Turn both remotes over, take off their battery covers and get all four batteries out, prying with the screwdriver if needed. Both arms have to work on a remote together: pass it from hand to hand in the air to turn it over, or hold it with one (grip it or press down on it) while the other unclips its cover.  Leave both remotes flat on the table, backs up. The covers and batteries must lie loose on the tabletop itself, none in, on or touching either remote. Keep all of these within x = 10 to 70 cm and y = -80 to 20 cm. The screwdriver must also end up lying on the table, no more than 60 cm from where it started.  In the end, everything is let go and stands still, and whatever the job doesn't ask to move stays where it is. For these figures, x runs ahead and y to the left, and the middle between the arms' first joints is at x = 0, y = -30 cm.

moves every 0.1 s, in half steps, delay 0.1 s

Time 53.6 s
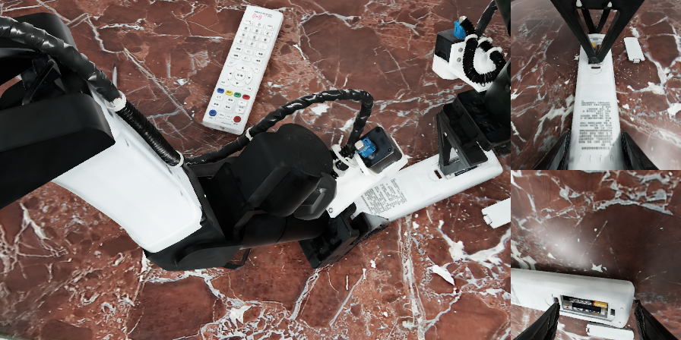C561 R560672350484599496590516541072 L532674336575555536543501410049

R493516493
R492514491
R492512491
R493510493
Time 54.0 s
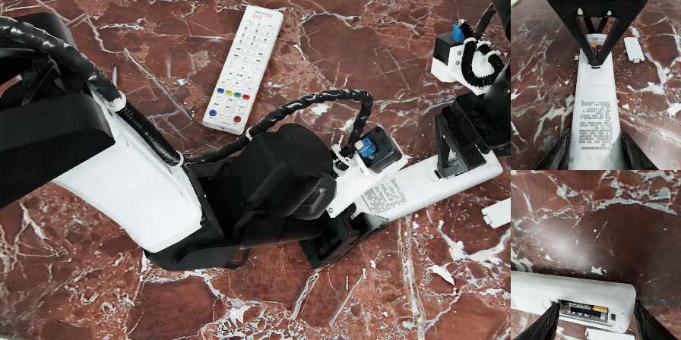C561 R560673350484599496590517541072 L532674336575555536543501410049

R495506495
R497506496
R497506496
R497506496
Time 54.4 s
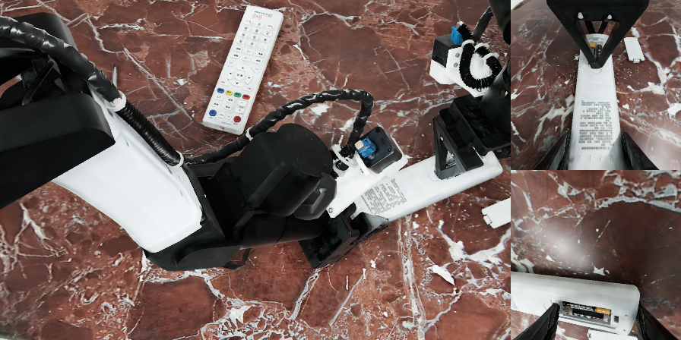C561 R559673350484599496590517540072 L532674336575555536543501410049

R497506496
R497506496
R497506496
R497506496
R497506496
R497506496
R497506496500500498492
R497506496500500498492
R497506496500500498484
R495508493498496500488
R495506493498496500489
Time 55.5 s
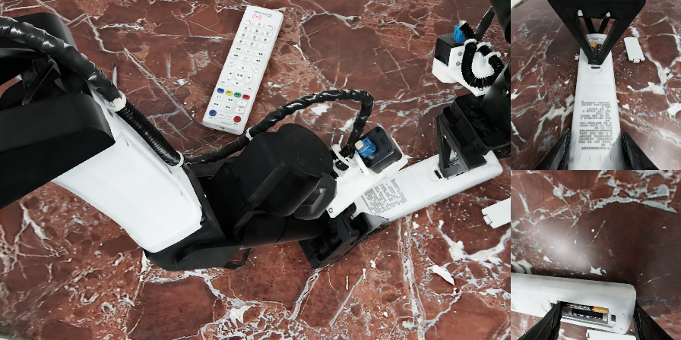C561 R560673350484599496591516539067 L532674336575555536543501410049

R495506493498496500492
R493506493498496500492
R493506493
R495506493
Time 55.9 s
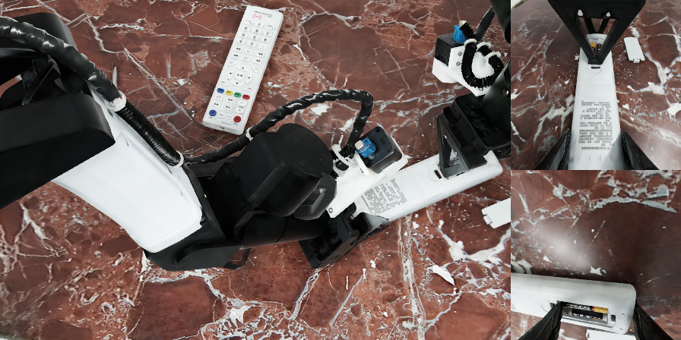C561 R560673350485599496591516539067 L532674336575555536543501410049

R495506493
R493506493
R493506493
R495506493
R495506493
R493506493
R493506493
R493506493
R493506493
R493506493
R493506493
R493504493497496505507
R493500493494496511500
R493498493491496516500
R493496493490496520500
R491492496489496527500
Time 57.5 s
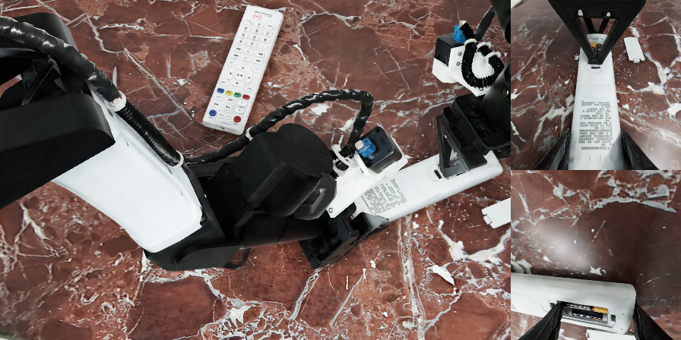C561 R560673350484599496590516539067 L532674336575555536543501410049

R487490494487496529500
R487488494486496531500
R487488494486498533500
R487486494486498533500
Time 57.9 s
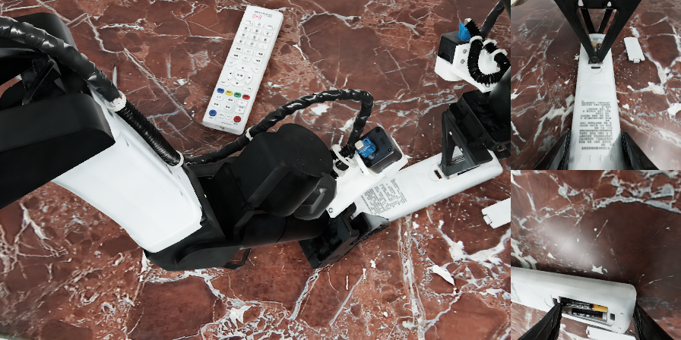C561 R560672350477597492588525540067 L532674336575555536543501410049

R487486494488498533500
R487486494488498533500
R487486494488496531500
R487484494489496527507
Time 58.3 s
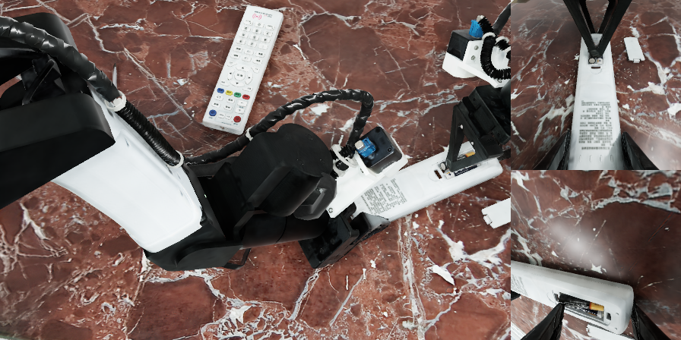C561 R561673350466593488586536537063 L532674336575555536543501410049

R489478496494496520500
R489478496497496517500
R487478496497498515507
R487478496497498515500
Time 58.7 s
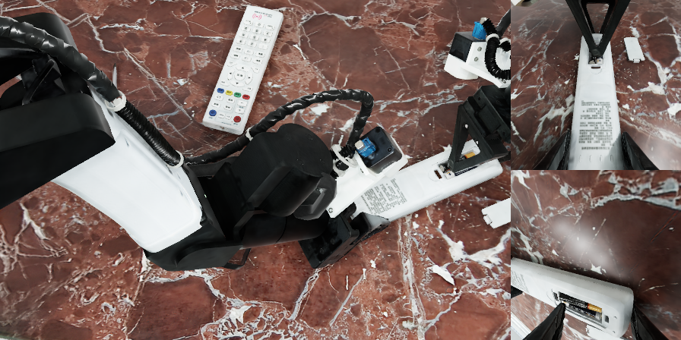C561 R561673350465593486585538537061 L532674336575555536543501410049

R487478496497498515500
R485478495497498515507
R485480495496500513500
R485480495498500511500
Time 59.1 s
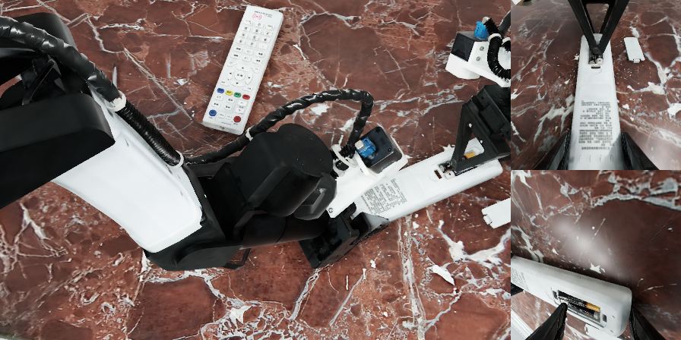C561 R562673350463592485583540538058 L532674336575555536543501410049

R485480495498500509500
R485482495498500509500
R485482495498500509500
R485486495500500508500
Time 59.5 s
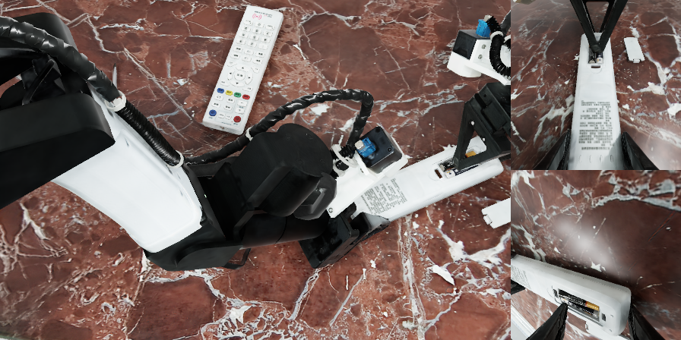C561 R562672350462591485583541537058 L532674336575555536543501410049

R485488495499500506500
R485490495499500506500
R485490495499500506500
R485490495499500506500
R485490495499500506500
R485490495499500506500
R485490495499500506500
R485490495499500506500
R485490495499500506500
R487490494499500506500
R489488496499500506514
R491486498499500506514
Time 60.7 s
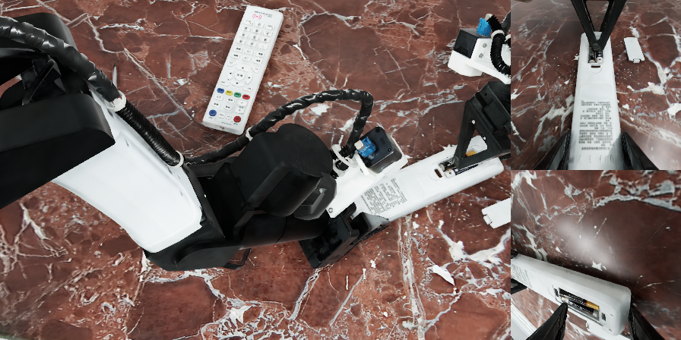C561 R561671350460590484583543537064 L532674336575555536543501410049

R496486499505500493513
R502486502512500477505
R504484501516500466505
R509484502520500457500
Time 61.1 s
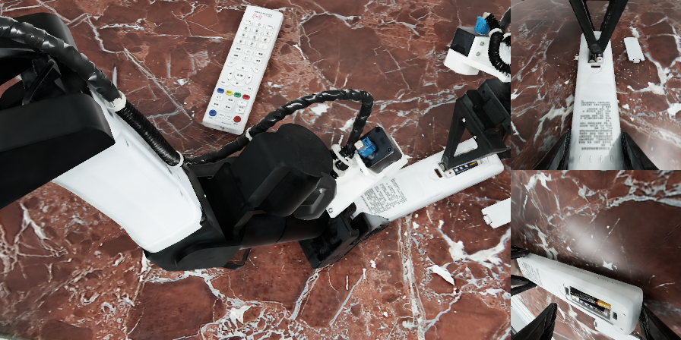C561 R559670350461591484583542537079 L532674336575555536543501410049

R513482504524500455500
R515484505523502453500
R518492507519504462500
R518498509515504471500
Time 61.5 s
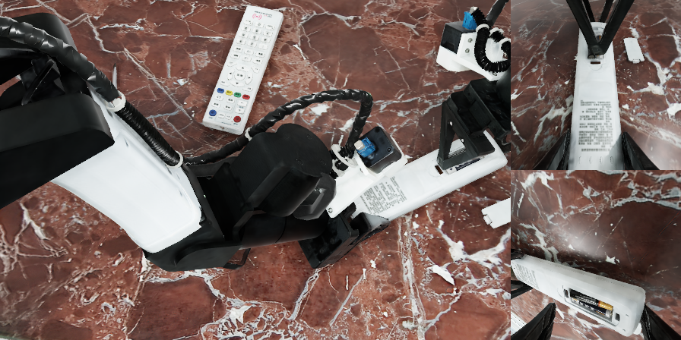C561 R559667349475596491588526540080 L532674336575555536543501409049

R520502508512504477500
R520504508510502480500
R520504508512502479500
R520504508510502480500
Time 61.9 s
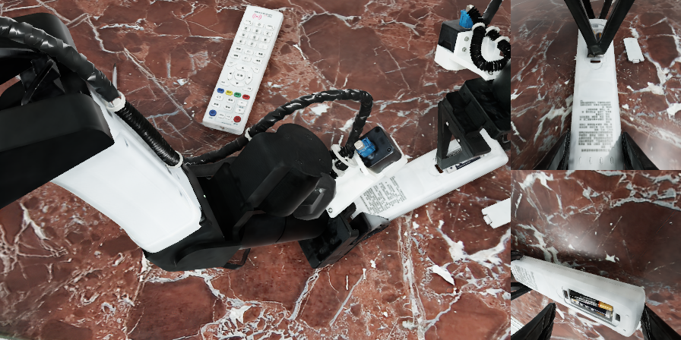C561 R558666349477597492588525540080 L532674336575555536542501409049

R520504508511502482500
R520502508507500484500
R520502508506500489500
R518502509504500489500
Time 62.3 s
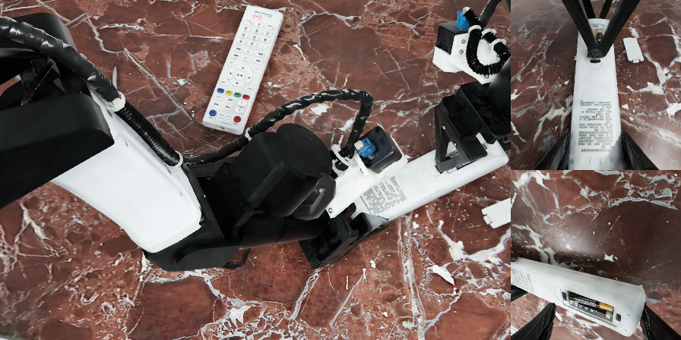C561 R558666349481598494589520540080 L532674336575555536542501409049

R518504509504502491500
R518506509503502493500
R516508509503502493500
R516510509501502494500
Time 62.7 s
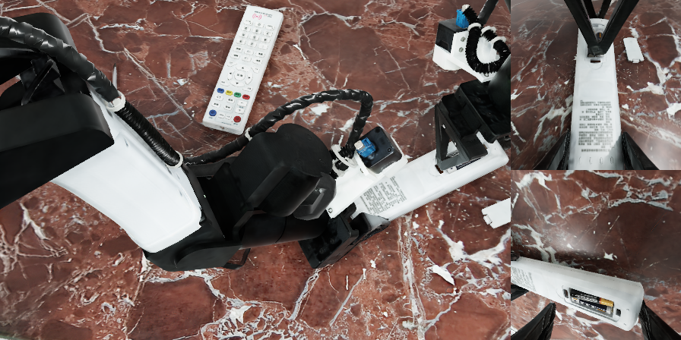C561 R558665349482598495589519541080 L532674336575555536542501409049

R516510509501502494500
R514510510
R512510508
R507508507
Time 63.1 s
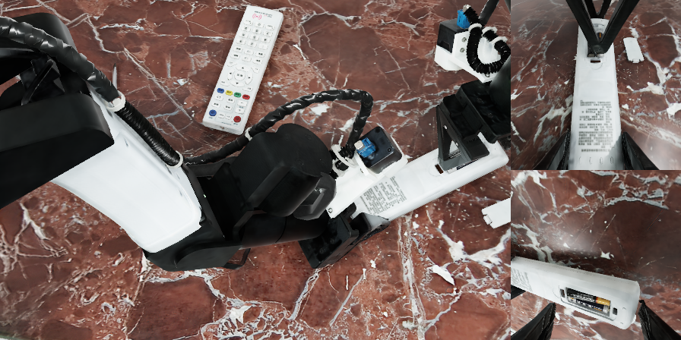C561 R559666349484599495590517541080 L532674336575555536542501409049

R503508506
R503508504
R503508504
R501506504
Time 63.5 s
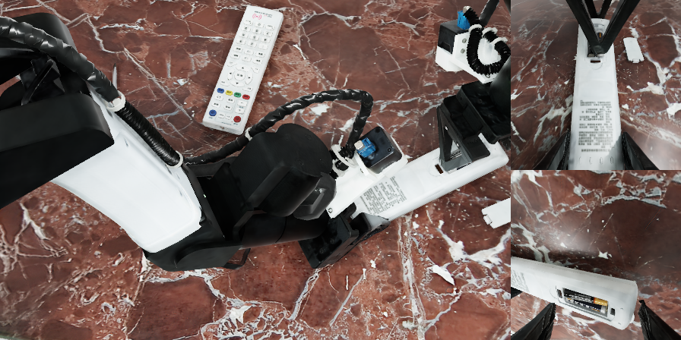C561 R560667349485599495590516541080 L532674336575555536542501409049

hold
R498498502
R501502496505504493500
R504506489508508486500
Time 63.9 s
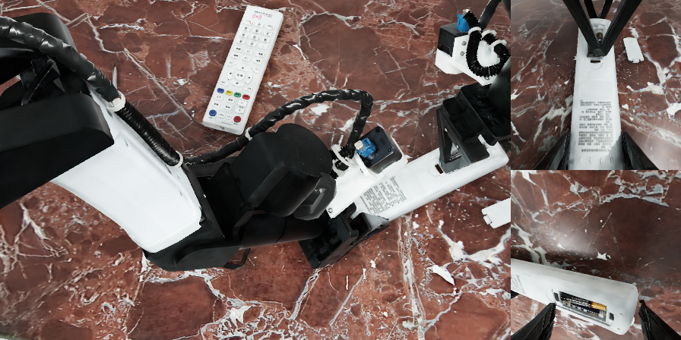C561 R560667349485599495590516540080 L532674336575555536542501409049

R504510481508512480500
R506506477510514480500
R504504477508510480500
R504510479503508485500
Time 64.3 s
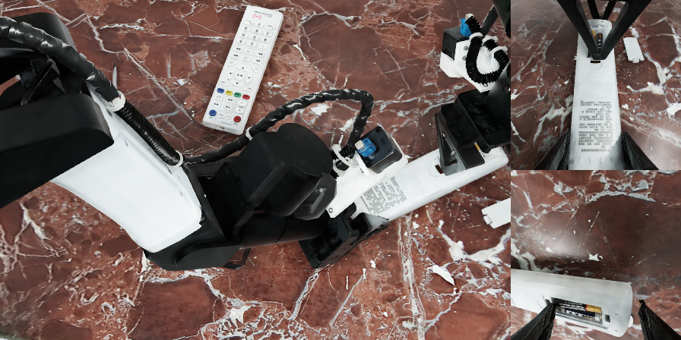C561 R561669348491600501593508535080 L532674336575555536542501409049

R507516482500504488500
R506518480498502490500
R508522480498500490500
R509526482496500491500
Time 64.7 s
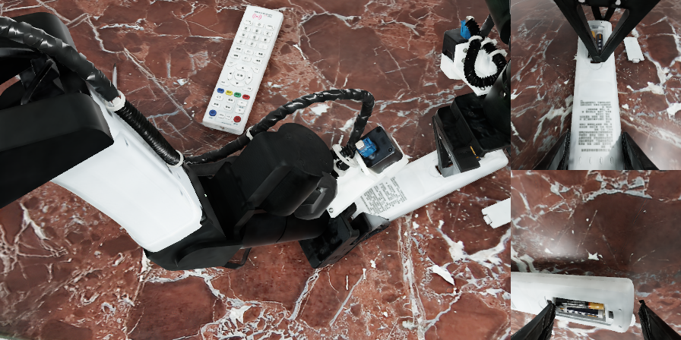C561 R561669348493600503594506533080 L532674336575556536542501409049

R509524482496498491500
R506524480496498491500
R506524480496498491500
R506522480496498491500
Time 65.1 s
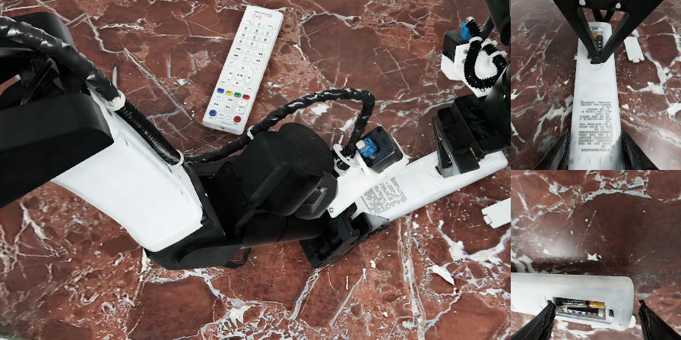C561 R561669348493600503594506533080 L533674336575556536542501409049

R506522480494498491500
R506520480494498491500
R506520480494498491500
R506518480494498491500
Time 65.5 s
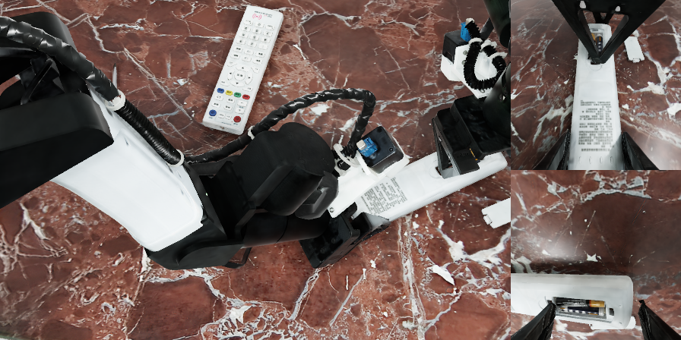C561 R561670348493600503594505533080 L533674336575556536542501409049

R506518480495498493500
R506518480495498493500
R506516480495498493500
R506516480495498493500
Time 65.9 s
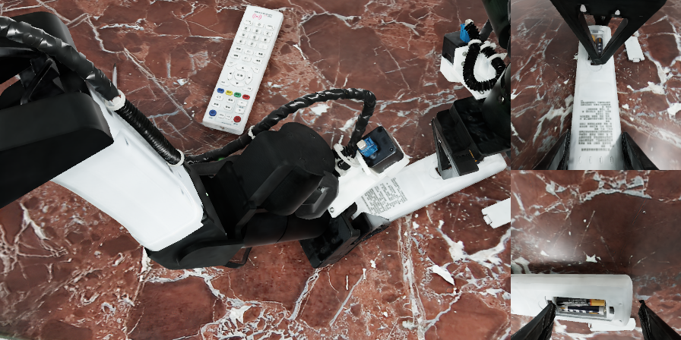C561 R561670348493600504594505533080 L533674336575556536542501409049

R506514480493498493500
R506514480493498493500
R506512480493500493500
R506512480493500493500
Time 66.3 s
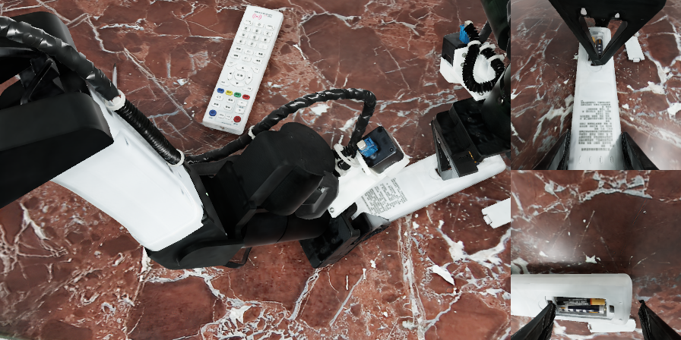C561 R561670348494600504594504533080 L533674336575556536542501409049

R505510483495500495500
R505510485495500495500
R505508485493498495500
R505506485493498495500
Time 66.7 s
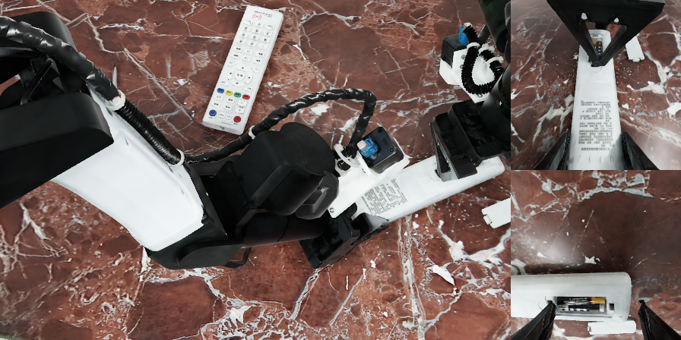C561 R561671348495600504594504533080 L532675336575556535542501409049

R505506485493498495500
R505506485493500497500
R505506485493500497500
R505506485493500497500
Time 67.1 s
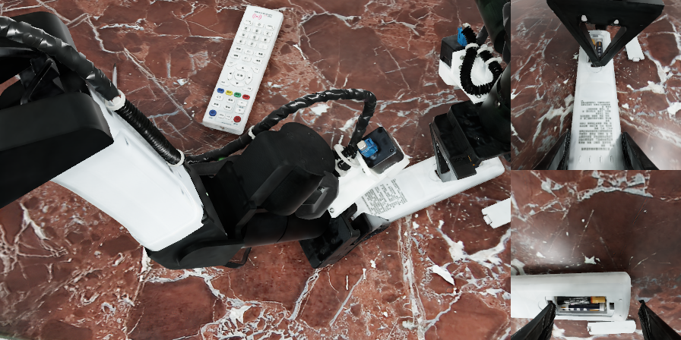C561 R561671348495600504594503533080 L532675336575556535542502409049

R503506485493500497500
R504504487493500497500
R504504487494500499500
R502504489
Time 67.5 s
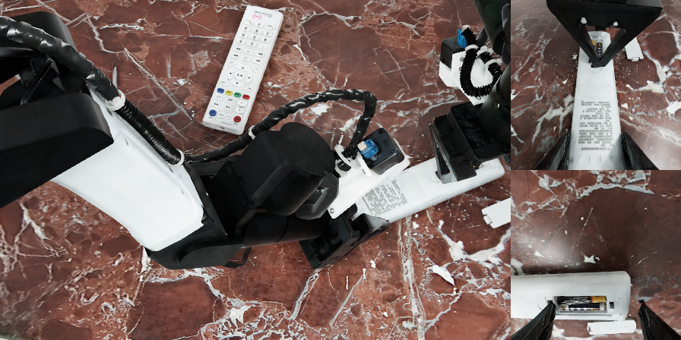C561 R561671348496600504595502533080 L533675336575556535541502409049

R502504489
R502502489
R502502489
R502502491 L499498504
R500502492 L497498505
R501502494 L497498505
R501500494 L499498504
R501502494 L498498502
R501502494 L498498502
R501500494 L499498504
R501500494 L497498505
R501500494 L497498505
R501504494 L499498504
R501506496 L499498504
R496506491
R491508485 L499498504
R488508482
R488508482 L499498504
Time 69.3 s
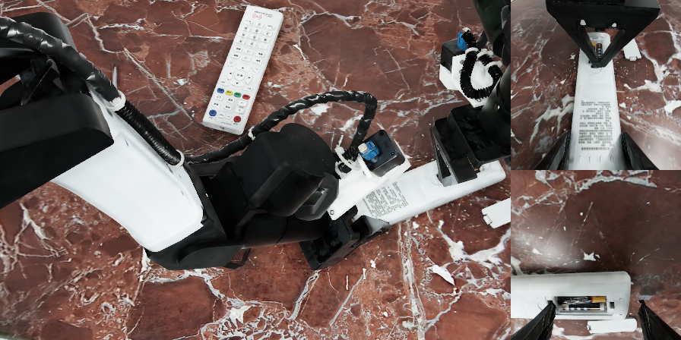C561 R561672347496600503595502532080 L533675336575556534540502409049

R489512484
R491516483 L499498504
R491520483 L499498504
R491522485 L499498504
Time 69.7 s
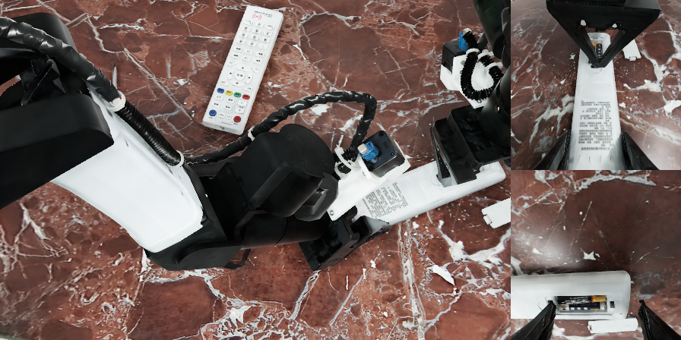C561 R561672347496600504595502531080 L533675335575556534540502408049

R491522485 L499498504
R491522485 L499498504
R491522485 L499498504
R491522485 L499498504
R491522485 L499498504
R491522485 L499498504
R491522485 L499498504
R491522485 L499498504
R491522485 L499498504
R491522485 L499498504
R491522485 L499498504
R491522485 L499498504
R491522485 L499498504
R491514485 L499498504
R489508484 L499498504
R486508480 L499498504
R481510475 L499498504
R476512472 L501498504
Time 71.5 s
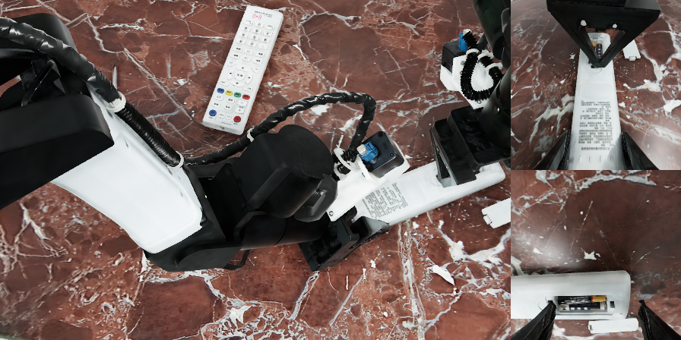C561 R561672347497600504595502531080 L533675335575556534540502409049

R479516474494496501500 L499498506
R481520475494496503500 L499498506
R483524477493496503500 L499498506
R483528477493496503500 L501498506
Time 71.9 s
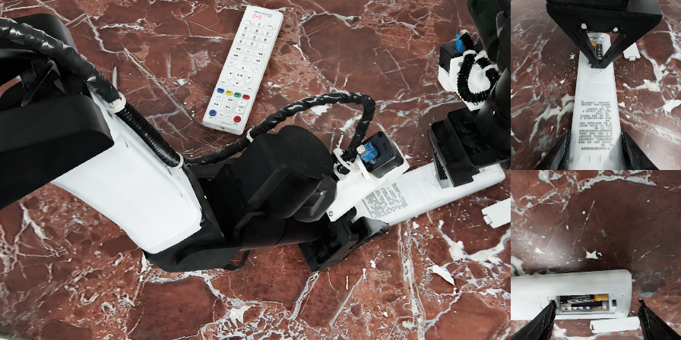C561 R561671347498600506595500531080 L533675335575556534540502409049

R483528477491496504500 L501498506
R483526477491496504500 L501498506
R483526477491496504500 L501498506
R483526477491496504500 L501498504
R483526477491496504500 L501498504
R483526477491496504500 L501498504
R483526477491496504500 L501498504
R483526477491496504500 L501498504
R483526477491496504500 L501498504
R483526477491496504500 L501498504
R483526477491496504500 L501498504
R483526477491496504500 L501498504
R483526477491496504500 L501498504
R491514487496498501500 L501498504
R500500500500500500500 L501498504
R500494500 L501498504
R498490500 L501498504
R498480502495494507500 L501498504
R497472505489488516500 L501498504
R496470509488484521500 L501498506
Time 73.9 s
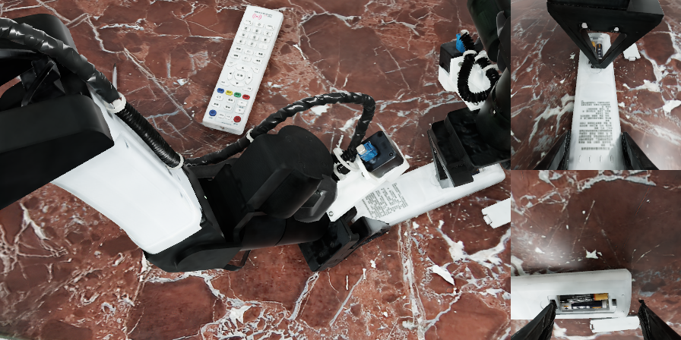C561 R561671346498600503594501533080 L533675335575556534541501409049

R493468516492484522500 L499498504
R484464542505488526500
R474456566516488530500 L500500502505504503490
R470456577524492528500 L500500500505506503490
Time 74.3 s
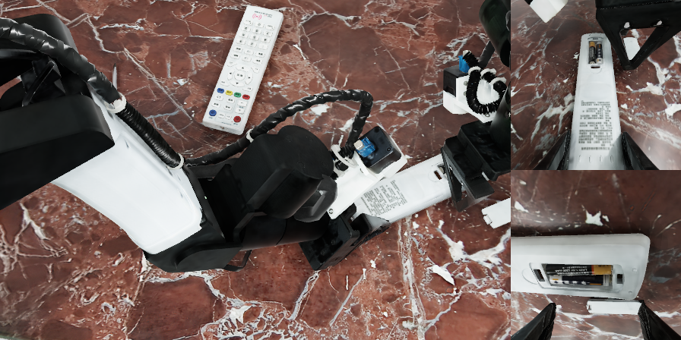C561 R564672340496599484592510538080 L532674336575556536544499410049

R471460573527496523500 L502500500505506503490
R472466566528498521500 L502500500503506504490
R472466568530500521500 L502500500503506504490
R473466570532502518500 L502500500503506504490
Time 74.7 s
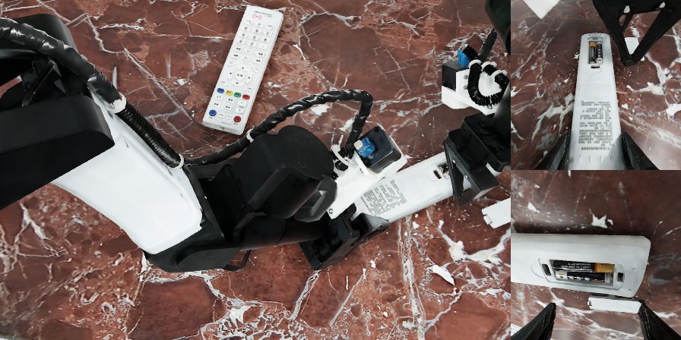C561 R564671340494598482591513540080 L532674336575556536544500410049

R473468572532502518500
R476470568532502516500
R482476556527502513500 L503500495
R490482541522502508500 L503500495
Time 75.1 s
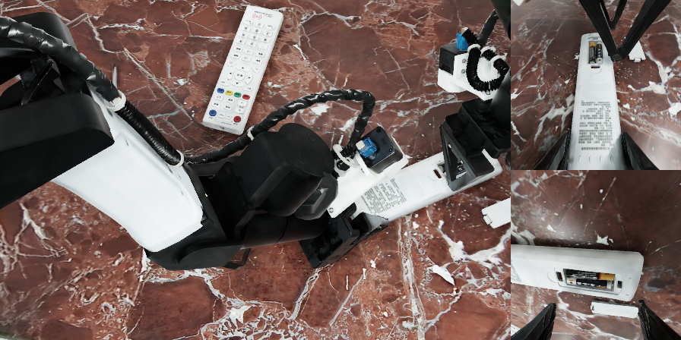C561 R561669346487599489590516540080 L532674337575556536543502410049

R493484528517500505500 L501500496
R496486519513500502500 L501500494
R498490511506500501500 L501500494
L501500494
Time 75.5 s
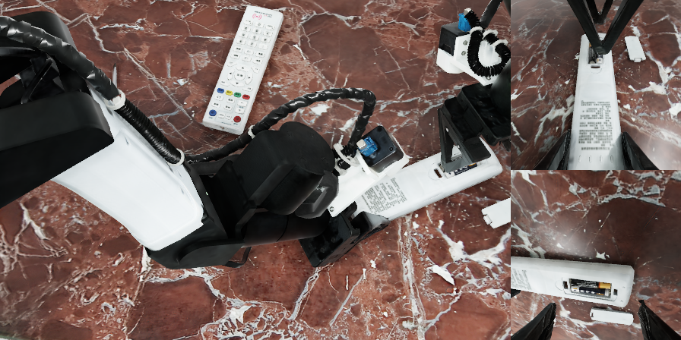C561 R560667349485599496590515541080 L532674337575556536542502409049

L501500496
L499500496
R502502498 L501500496
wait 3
R502504498
R502504498
R502504498
R502504498
R502512498
R502522498
R502530498
R501536496496500501500
R502540491494500501500
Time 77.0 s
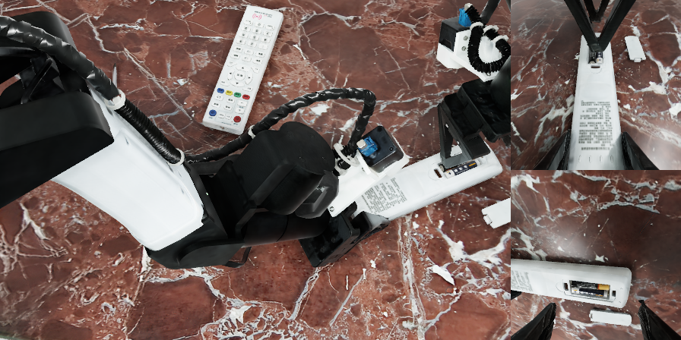C561 R560667350485599498590515541080 L532674337574556536542502409049

R502542489492500502500
R502544489492500502500
R502538487494500501500
R500538488494500501500
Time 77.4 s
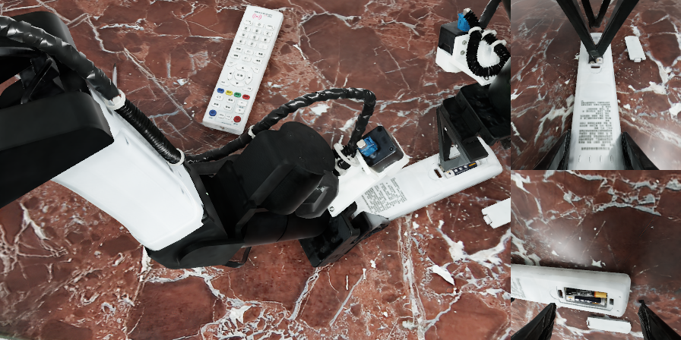C561 R560670351485599497590515541080 L532674337574556536542502409049

R500538488494500501500
R500534490494500501500
R500532488494500501500
R499528486492500502500
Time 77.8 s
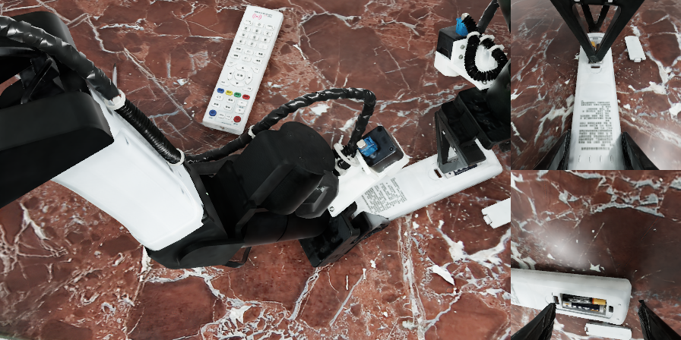C561 R560671351485599498590515541080 L532674337574556536542502409049

R501526485492500502500
R501524485492500500500
R501524485492500500500
R499522486494500499500
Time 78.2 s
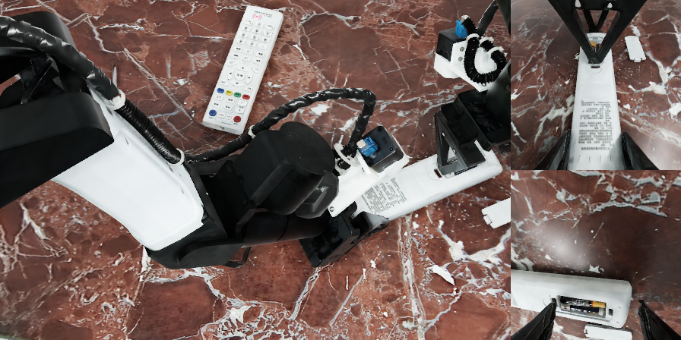C561 R561672350485599496590515540080 L532674337574556536542502409049

R500514490
R499508494
R499508494
R501508494
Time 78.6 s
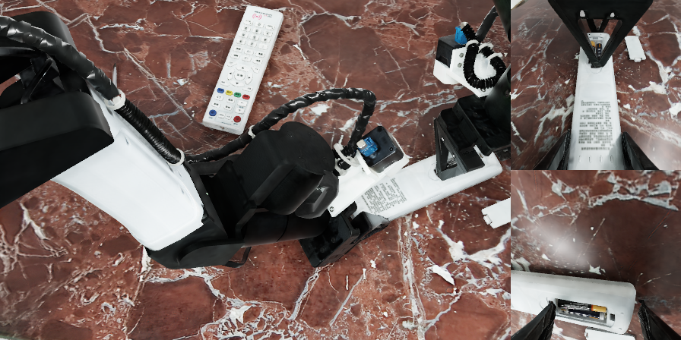C561 R560673350483598496590517540080 L532675337574556536542502409049

R503508495
R505506495
R505506495
R503506495
R503506495
R505506495
R505506495
R505506495499498496492
R505506495499498496492
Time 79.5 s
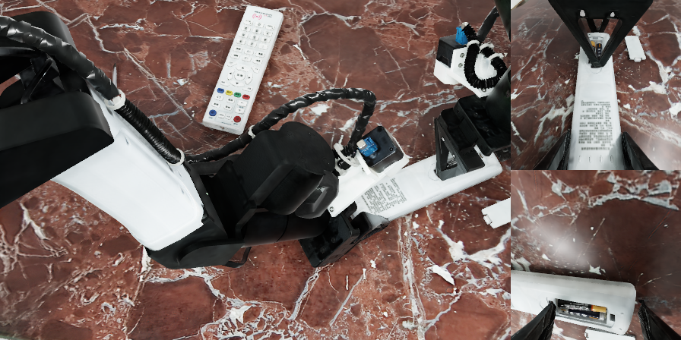C561 R560673350482598495590518539076 L532675337574556536542502409049

R506506497499498496484
R510506498499498494484
R507506497498498492487
R506506497498498492489
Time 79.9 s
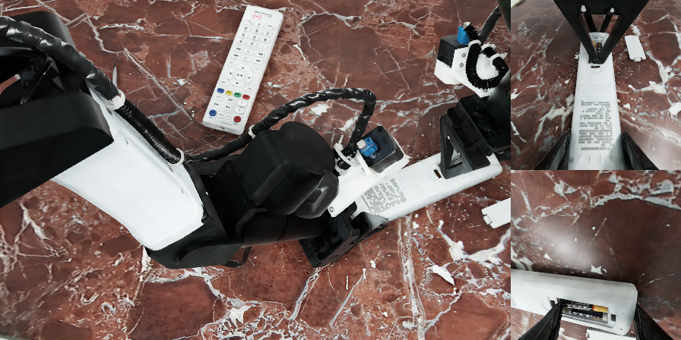C561 R560673350481598495590519539067 L532675337574556536542502409049

R506506497499498494492
R506506497499498494492
R506506497
R506506497
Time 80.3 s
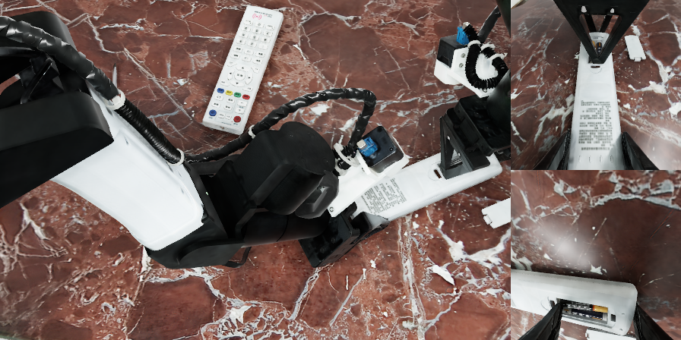C561 R560673350482598495590519540067 L532675337574556536542502409049

R506506497
R506506497
R504506497
R504506497
R506506497
R506506497
R504506497
R506506497
R506506497
R506506497
R506506497
R504504497496500501507
R504500497495500505500
R502498500492498510500
R500496502492498514500
R498494502491498518500
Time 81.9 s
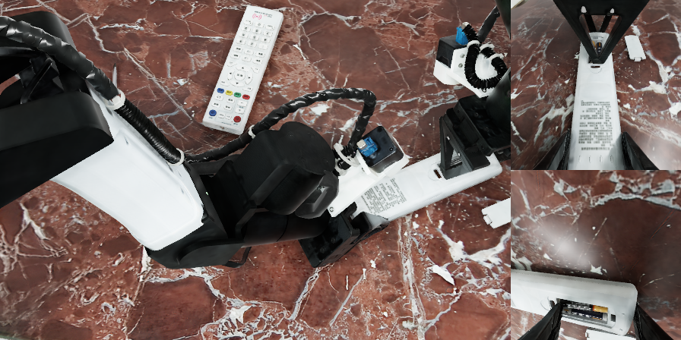C561 R560673350482598494590519540067 L532675337574556536542502409049

R498492502490498524500
R498490502489498527500
R498488502489500529500
R498488502491500528500
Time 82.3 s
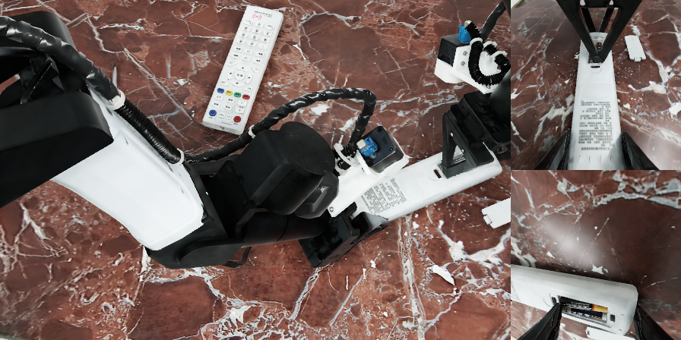C561 R560673350474596489587528540068 L532675337574557536542502409049

R498488502491502528500
R498488502491502526500
R498488502491502526507
R498488502492502522500
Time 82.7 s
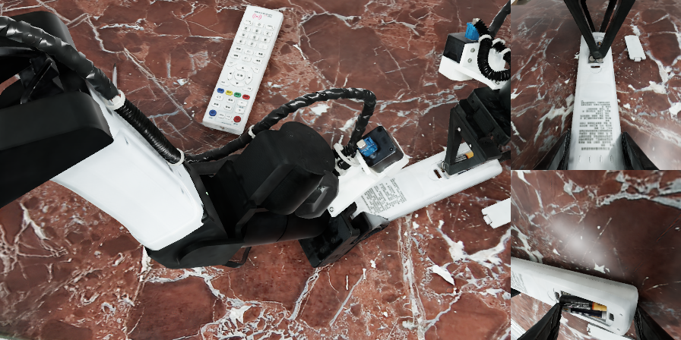C561 R560672350467593486585536539068 L532675337574557536542502409049

R498490502495502517500
R498490502496502513500
R496490503498504511500
R498492502498504511500
